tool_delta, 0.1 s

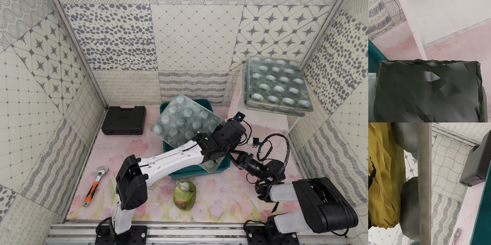R 191 680 400, -83 -11 55, 10 93 35, 4. L 190 619 458, 38 53 76, 82 18 -54, 51. Camera 884, 0 77 64, 100 0 0

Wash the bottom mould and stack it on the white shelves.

R504490499504503494496 L512459511500502500496
